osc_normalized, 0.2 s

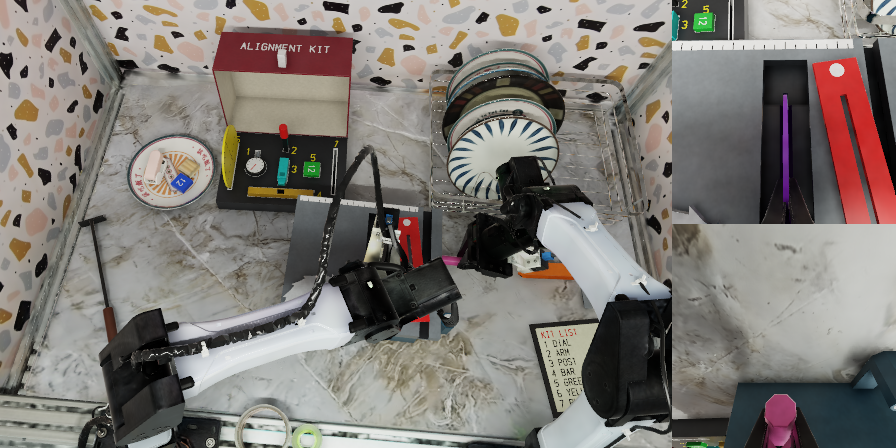R 330 -194 70, 0 34 -94, -100 3 1, 15. L 270 -32 152, 63 -2 -78, -3 -100 0, 3. Camera -7 22 887, 43 2 -90, 8 -100 1

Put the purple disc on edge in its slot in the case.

[0.000, 0.004, 0.005, 0.000, 0.000, 0.000, 1.00, -0.001, 0.002, 0.066, 0.000, 0.000, 0.000, 1.00]
